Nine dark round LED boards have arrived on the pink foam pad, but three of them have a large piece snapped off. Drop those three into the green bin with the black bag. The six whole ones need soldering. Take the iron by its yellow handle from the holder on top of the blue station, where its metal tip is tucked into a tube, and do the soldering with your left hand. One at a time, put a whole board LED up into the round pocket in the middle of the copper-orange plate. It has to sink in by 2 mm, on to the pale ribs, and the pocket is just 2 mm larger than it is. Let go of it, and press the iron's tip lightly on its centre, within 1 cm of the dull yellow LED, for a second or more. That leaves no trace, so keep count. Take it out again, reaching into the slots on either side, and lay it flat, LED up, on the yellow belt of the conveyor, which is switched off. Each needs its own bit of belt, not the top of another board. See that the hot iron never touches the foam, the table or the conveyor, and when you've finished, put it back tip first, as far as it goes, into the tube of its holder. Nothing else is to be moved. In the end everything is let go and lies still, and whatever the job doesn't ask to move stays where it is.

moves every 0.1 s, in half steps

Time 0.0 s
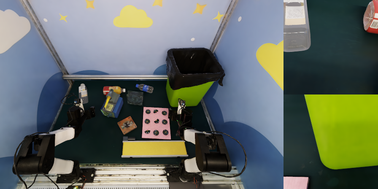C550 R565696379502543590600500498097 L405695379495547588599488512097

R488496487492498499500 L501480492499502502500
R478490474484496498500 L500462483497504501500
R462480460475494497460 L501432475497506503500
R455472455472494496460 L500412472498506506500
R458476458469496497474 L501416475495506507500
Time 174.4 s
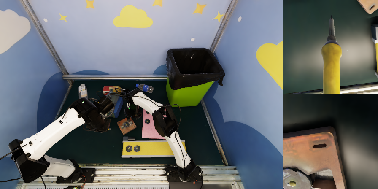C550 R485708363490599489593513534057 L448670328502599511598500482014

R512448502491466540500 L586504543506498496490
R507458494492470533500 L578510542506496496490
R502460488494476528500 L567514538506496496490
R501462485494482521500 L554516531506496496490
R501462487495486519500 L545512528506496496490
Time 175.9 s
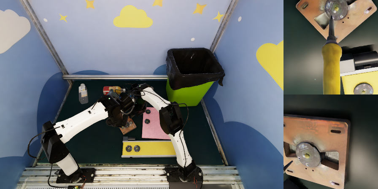C550 R488700365470593480579536550057 L469678339502599512598500482014

R503506499 L511496506
R503510499 L511494506
R503510497 L509494505
R503510499 L509494505
R503510499 L507496505
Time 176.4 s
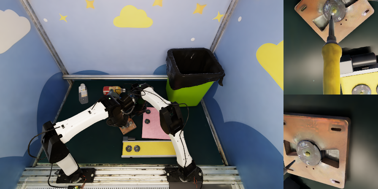C550 R488699365470593480579537549057 L470678339503599513598499483014

R501508498 L505498504
R501508498
R500508500
R500506500
R499504502
R499504502
R499504502
R499504502
R499504502
R499504502
R499504502
R499504502
R499504502
R499504502
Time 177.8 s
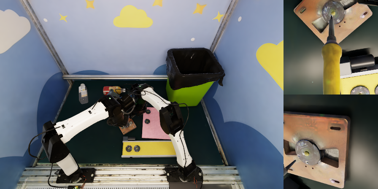C550 R489700365470593479579537549057 L471678340503599514599499483014

hold
hold
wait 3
L504508501
L506514502
L507518503
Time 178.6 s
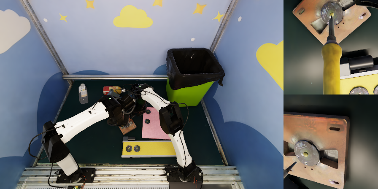C550 R489701365470593479579537549057 L472678340504599515598499483014

L504522500
L501528498
L497528497
L493528495496498505490
L493526495
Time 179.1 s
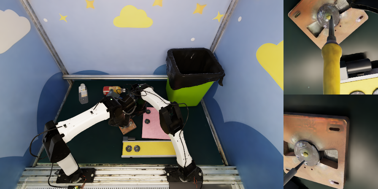C550 R489700365470593479579537549057 L473680341505599515598498482014

L493524495
L491522495
L493520495
L491518495
L492518493
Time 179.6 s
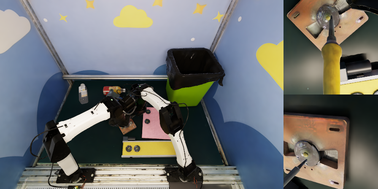C550 R489700365470593479579536549057 L473681341505599515598498482014

L492518493
L493514495
L497508497
L496508499
L496506499
L496506499
L496506499
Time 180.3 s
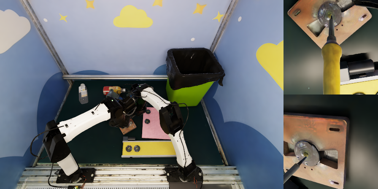C550 R489700365470593479579536549057 L472682341504599515599499483014

L496506499
L496506499
L496506499
L496506499
L496506499
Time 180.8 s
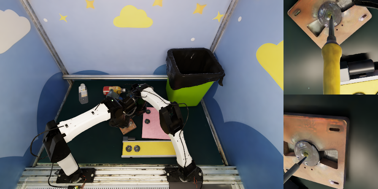C550 R489700365470593479579536549057 L472682341504599515599499483014

L496506499
L496506499
L496506499
L496506499
L494486498
L494466498
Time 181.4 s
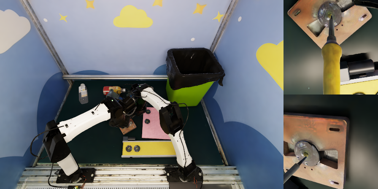C550 R489700365470593479579536549057 L472682341503599514599499483014

L471452487
L451436477
L448438474
R495502496505500498505 L433438468
R489504494510500495505 L422450462
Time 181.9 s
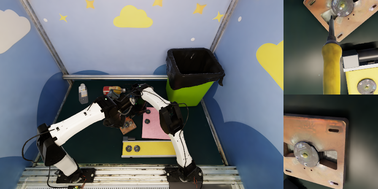C550 R489701365470593480579536549060 L465676337502599514599500484014

R488506491513502494500 L417462460
R480506480521502491500 L417462460
R472498477530504488500 L417462460501506496490
R472484485535504492500 L429466462501506496490
R465480491544506491500 L439468464500506496490
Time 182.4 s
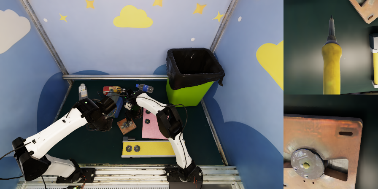C550 R484706360479597490581523553061 L449671330501599515599501485014

R464484495548508491500 L448472467500506496490
R476486502540508492500 L464480476499506497490
R475492503541508492500 L480484480499506497490
R479492509543510493500 L492486486500506496490
R488490508539510493500 L497488490500506496490
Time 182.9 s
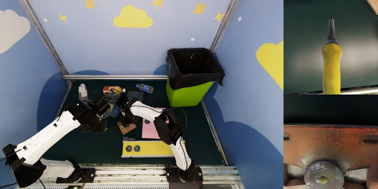C550 R478709357487599510583505556061 L444670327501599514599501485014

R489488513530508499500 L497486490500504496490
R491486514522506504500 L498484493500504494490
R497490514515506506500 L498486493500504494490
R498492510511504504500 L500488496
R497492507511504504500 L503490499
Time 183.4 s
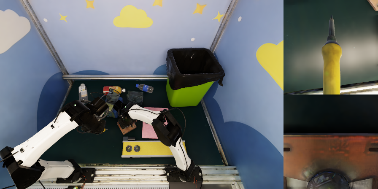C550 R476711357489598518584499555061 L443669326503599514598500483014

R496498505509504504500 L504494501
R499502504507502503500 L503494503
R499498502506502502500 L502496505
R500496500506502502500 L502498505
hold
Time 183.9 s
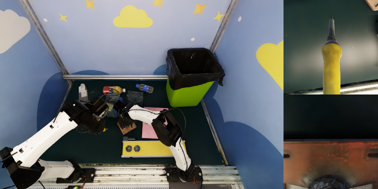C550 R476712358488597520584499554061 L444668326504599514598499482014

hold
R503498499
R501494498
R499488502
R497486503
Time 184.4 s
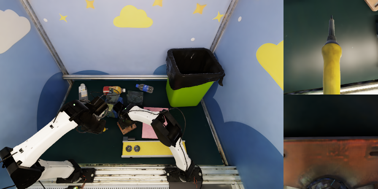C550 R476713358489597521585498553061 L444668326504599514598499482014

R499484504
R499488502
R500494500
hold
R503504499
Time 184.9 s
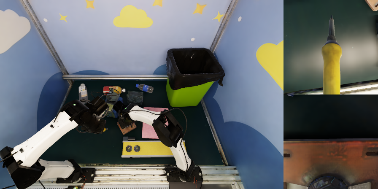C550 R476711358487597523585499553061 L444668326504599514598499482014

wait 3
R498508499
R499514497
R497520497
R495524496
R493524497
R494524498
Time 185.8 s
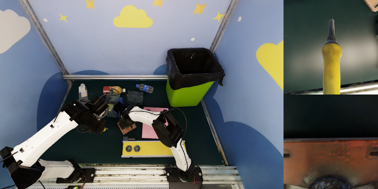C550 R476713358487596523585499553061 L444668326504599514598499482014

R496522499
R499522497
R498520499
R499520497
R501520498
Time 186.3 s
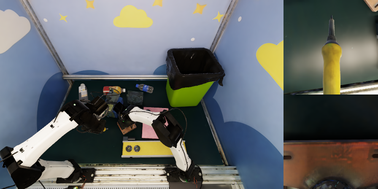C550 R475713358486596523585499553061 L444668326504599514598499482014

R501520498
R501520498
R501520498
R501516498
R501506498
hold
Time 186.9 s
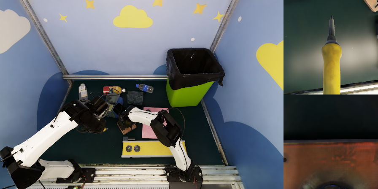C550 R475716357488597522585499553061 L444668326504599514598499482014

hold
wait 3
R500498500500498500469
R499498502500498500469
R499498502500498500484
R500498500500498500492
